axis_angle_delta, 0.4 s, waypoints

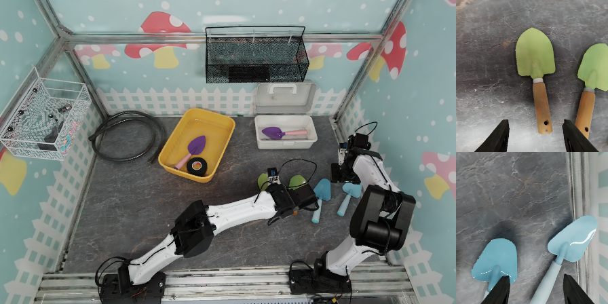R 343 -443 95, 23 -21 -95, -15 -97 18, 53. L 258 -171 96, 53 -7 -84, 9 -99 14, 54. Camera -118 27 940, 57 -4 -82, -2 -100 3

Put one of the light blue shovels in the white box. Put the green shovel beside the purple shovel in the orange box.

right position: -7.2 -3.0 -0.2; rotation: 0.35 -0.03 -0.93 31.6; gripper: 5.4
left position: -0.7 -1.7 0.2; rotation: -0.14 -0.64 0.76 9.4; gripper: 5.5
